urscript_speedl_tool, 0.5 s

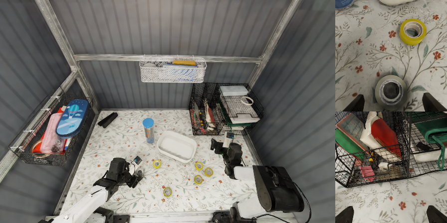R 345 777 454, 0 38 92, 99 15 -6, 90. L -157 826 279, 44 75 50, 74 1 -67, 73. Camera 871, 1 74 67, 100 -2 0

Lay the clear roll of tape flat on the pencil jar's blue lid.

speedl(in_tool([0.000, 0.000, 0.000, 0.00, 0.00, 0.00]), a=5) # right
rq_move(0) # right
speedl(in_tool([-0.046, 0.013, 0.044, -0.04, -0.13, -0.05]), a=5) # left
rq_move(50) # left
